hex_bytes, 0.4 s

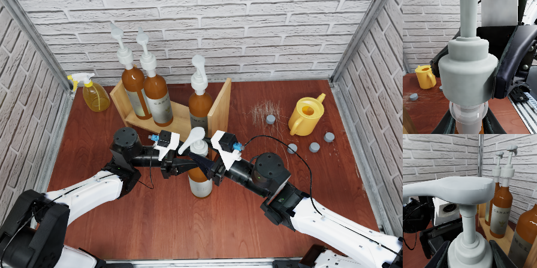R -23 587 313, -85 -3 53, 52 2 85, 44. L -31 642 314, 100 1 -5, -5 0 -100, 29. Camera 892, -3 86 52, 100 3 0

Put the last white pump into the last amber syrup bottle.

7797FE7FA80D7CD7FAFFF800800800800800800FFF
